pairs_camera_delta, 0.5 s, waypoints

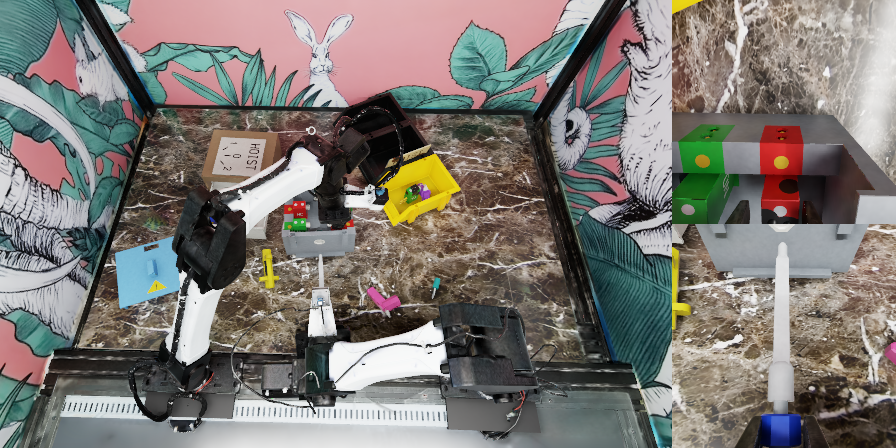R -27 195 805, -4 -36 93, 100 -5 3, 21. L 7 -15 897, 15 45 88, 5 89 -46, 29. Camera 875, 0 -47 -88

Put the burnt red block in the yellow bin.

R: rotation rx=-0.1 ry=+0.1 rz=-0.1 grip=-21 | L: position x=-3 y=+11 z=+16 rotation rx=-0.3 ry=-0.5 rz=+0.3 grip=-1
